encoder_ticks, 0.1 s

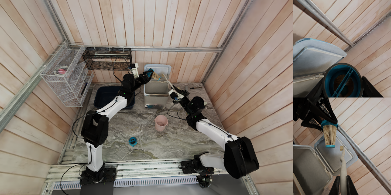R joints 13 74 40 44 -12 -47, 402 -178 317, 90 41 14, 18 -65 74, 9. L joints -28 115 93 30 20 -53, 514 -37 346, 66 -74 11, -54 -37 76, 56. Camera -92 52 865, 61 -8 -79, -9 -100 3
2198,2889,2499,2543,1916,1511,9,1725,3357,3106,2384,2277,1450,56

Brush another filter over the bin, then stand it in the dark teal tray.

2226,2848,2508,2542,1946,1183,0,1696,3336,3103,2304,2214,1179,15
